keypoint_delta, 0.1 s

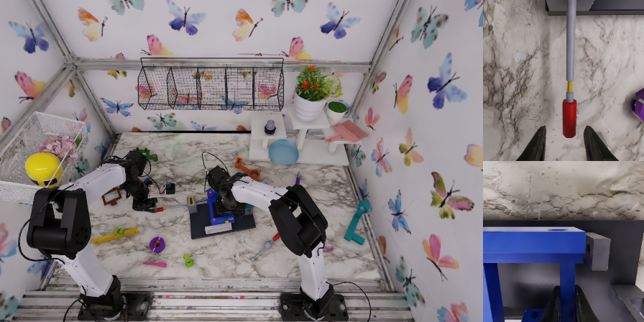R -36 829 447, -6 97 25, 98 1 20, 12. L -323 808 444, 19 98 3, 19 -1 -98, 41. Camera 881, 1 77 63, 100 -1 0

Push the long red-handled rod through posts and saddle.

R500500500512500502488500498 L495492502501501498500499507
